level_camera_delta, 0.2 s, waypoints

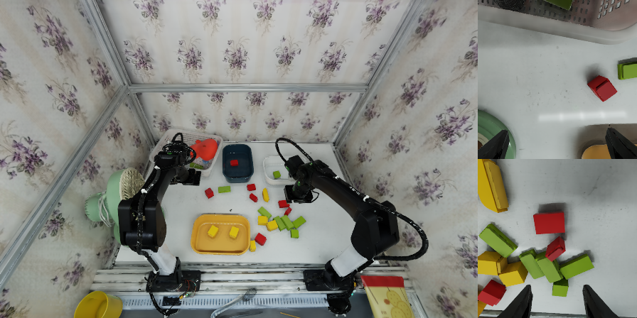R 247 767 406, -1 100 6, 100 1 6, 47. L -227 748 489, 1 97 26, 100 0 -4, 89. Camera 889, 1 77 64, 100 -1 0

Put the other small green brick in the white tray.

R501505462498505501501 L500500500500500500500
